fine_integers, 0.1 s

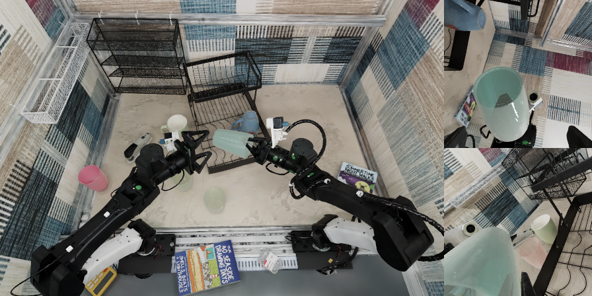R 274 -49 244, 55 83 -3, 65 -46 -60, 7. L 240 80 279, 61 -78 -13, 22 1 98, 90. Camera -156 28 920, 51 0 -86, -2 -100 -2
27408,-4942,24360,-17077,-2887,-11468,656,24045,7953,27935,15620,7044,3595,8973

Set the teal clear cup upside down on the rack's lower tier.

27536,-4740,26975,-16235,-3019,-11952,0,23815,7965,28313,15399,6942,3600,8984
